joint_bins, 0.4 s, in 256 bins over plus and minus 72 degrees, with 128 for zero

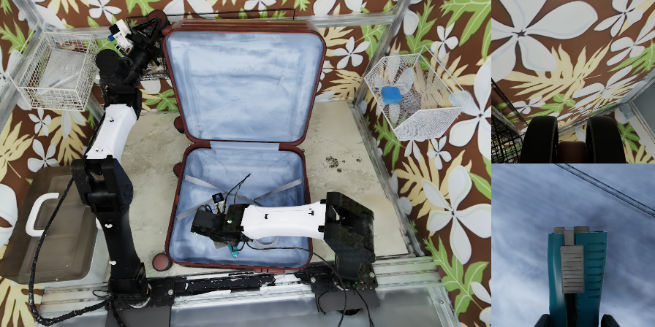R joints 72 103 71 -46 16 54, 150 36 75, 30 11 -95, 29 -96 -2, 30. L joints -3 127 122 33 33 -93, 613 176 473, 71 -60 37, -43 5 90, 46. Camera -112 -14 888, 53 -3 -85, -7 -100 -2

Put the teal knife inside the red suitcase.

128 131 122 133 128 127 65 128 128 128 128 128 128 7
